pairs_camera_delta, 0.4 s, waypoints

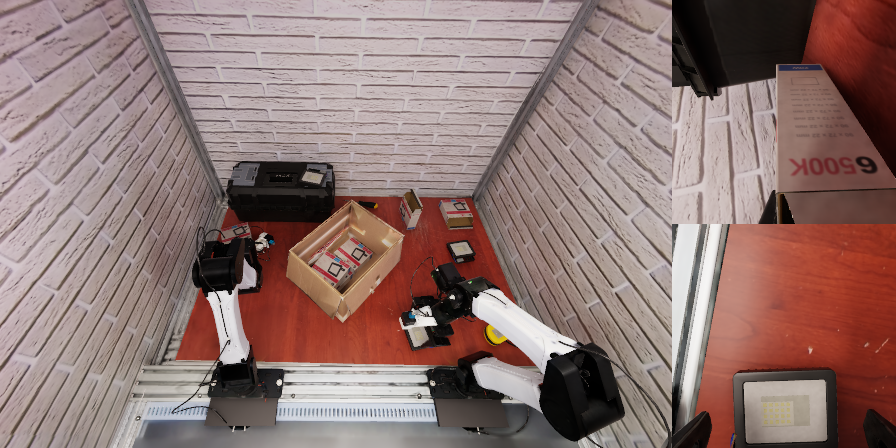R 246 309 806, -43 63 65, -19 -77 61, 93. L -373 60 1021, -54 -49 68, 7 78 62, 3. Camera 893, 2 -63 -78

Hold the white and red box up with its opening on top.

R: position x=+0 y=+0 z=+0 grip=+1 | L: position x=-1 y=+1 z=-2 rotation rx=+0.3 ry=-0.6 rz=+0.0 grip=-2
